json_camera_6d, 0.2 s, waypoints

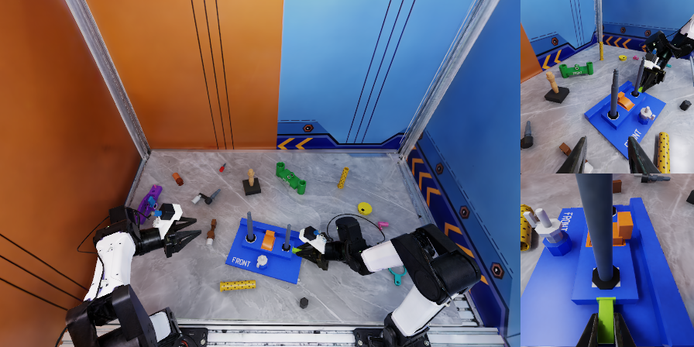R 134 258 893, -83 16 53, 28 -70 65, 13. L -186 151 755, 86 -18 48, 46 67 -59, 40. Camera 872, -1 -66 -75
{"right": {"position": [0.134, 0.258, 0.893], "rotation": [-0.477, -0.692, -0.541, 0.281, -0.704, 0.652], "gripper": 0.013}, "left": {"position": [-0.186, 0.151, 0.755], "rotation": [0.211, -0.725, -0.656, 0.463, 0.665, -0.586], "gripper": 0.040}}

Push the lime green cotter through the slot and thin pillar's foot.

{"right": {"position": [0.132, 0.259, 0.893], "rotation": [-0.478, -0.687, -0.547, 0.272, -0.708, 0.651], "gripper": 0.034}, "left": {"position": [-0.179, 0.156, 0.763], "rotation": [0.281, -0.770, -0.573, 0.460, 0.632, -0.624], "gripper": 0.051}}
